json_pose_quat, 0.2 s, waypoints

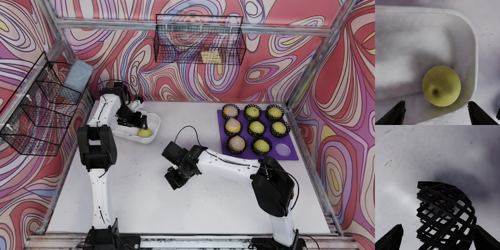R 253 65 68, 21 18 -96, 64 -77 0, 88. L 489 273 96, 14 -31 -94, -34 -91 25, 80. Camera -121 54 886, 62 -2 -78, 1 -100 3
{"right": {"position": [0.253, 0.065, 0.068], "rotation": [0.046, -0.930, -0.340, -0.132], "gripper": 0.088}, "left": {"position": [0.489, 0.273, 0.096], "rotation": [0.143, 0.972, -0.161, 0.095], "gripper": 0.080}}

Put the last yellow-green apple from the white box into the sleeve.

{"right": {"position": [0.243, 0.055, 0.101], "rotation": [0.034, -0.930, -0.340, -0.132]}, "left": {"position": [0.489, 0.271, 0.096], "rotation": [0.144, 0.971, -0.164, 0.096]}}
